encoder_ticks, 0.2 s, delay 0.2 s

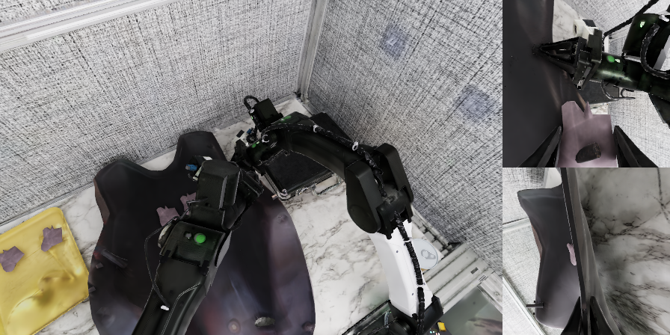R joints 4 135 111 -44 -53 43, 514 -139 112, 18 80 -57, -39 -47 -79, 7. L joints -45 122 110 -25 6 -62, 407 -138 218, 48 -63 -61, 1 -69 72, 50. Camera 152 -2 752, 46 -27 -85, -51 -86 -1
2092,3589,3314,1546,1440,2535,7,1535,3432,3299,1764,2111,1342,50

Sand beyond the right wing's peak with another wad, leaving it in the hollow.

2092,3589,3314,1546,1440,2535,1,1512,3503,3414,1714,2018,1512,10
